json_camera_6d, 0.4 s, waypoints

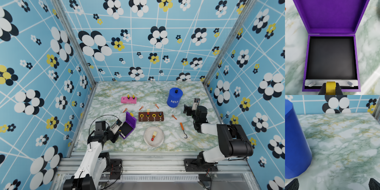R 388 89 932, 7 -47 88, 100 5 -5, 93. L -169 268 845, 46 7 89, 74 53 -42, 12. Camera 884, -1 -62 -78
{"right": {"position": [0.388, 0.089, 0.932], "rotation": [0.024, -0.880, -0.474, 0.997, 0.054, -0.050], "gripper": 0.093}, "left": {"position": [-0.169, 0.268, 0.845], "rotation": [0.500, -0.845, -0.190, 0.735, 0.530, -0.422], "gripper": 0.012}}

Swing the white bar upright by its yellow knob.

{"right": {"position": [0.388, 0.089, 0.932], "rotation": [0.024, -0.880, -0.474, 0.997, 0.054, -0.050], "gripper": 0.093}, "left": {"position": [-0.169, 0.273, 0.843], "rotation": [0.505, -0.846, -0.173, 0.728, 0.525, -0.442], "gripper": 0.028}}
